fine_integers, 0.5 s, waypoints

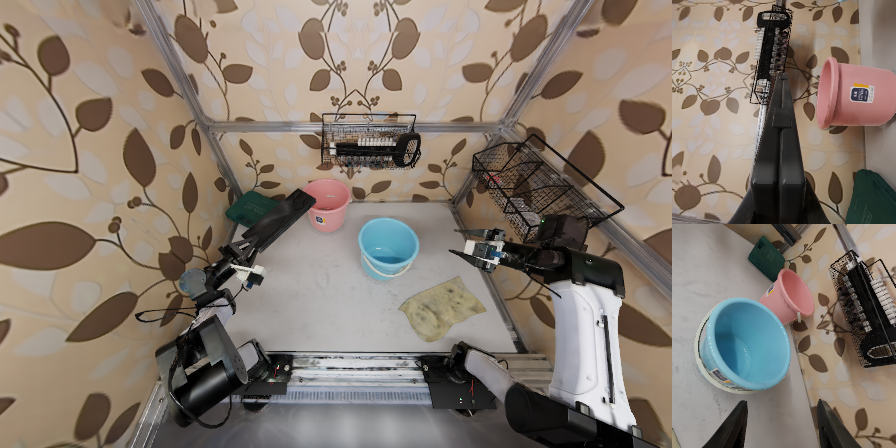R 251 -254 348, 60 69 -40, 70 -20 69, 47. L 301 316 271, 76 -64 11, 6 -10 -99, 23. Camera -55 64 798, 63 1 -78, 1 -100 0
25140,-25367,34849,-17224,-19791,-17161,4714,30112,31563,27101,-7785,15880,-18010,2298

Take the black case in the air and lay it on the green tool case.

27243,-30032,24578,-13719,-23042,-22524,4608,41667,44143,17542,-10967,12734,-14088,0
